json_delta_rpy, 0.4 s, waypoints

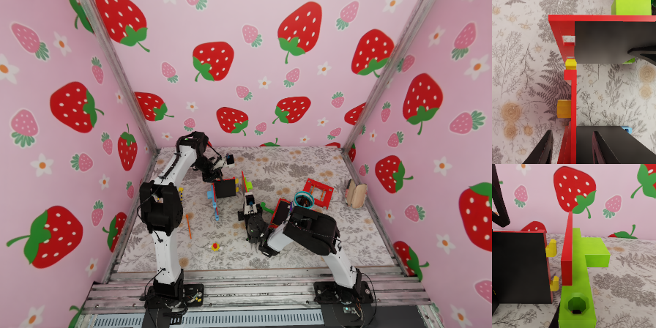R 346 44 106, 99 17 -1, 17 -99 1, 5. L 416 159 159, 8 -48 -87, -99 -17 0, 36. Camera -132 66 863, 67 -2 -74, -2 -100 1

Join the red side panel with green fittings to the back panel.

{"right": {"position": {"x": -1.6, "y": -1.0, "z": -9.7}, "rotation": {"roll": 0.1, "pitch": 0.5, "yaw": -0.5}, "grip": 0.00}, "left": {"position": {"x": 0.0, "y": 0.2, "z": -0.1}, "rotation": {"roll": 0.1, "pitch": 0.0, "yaw": 0.0}, "grip": 0.36}}
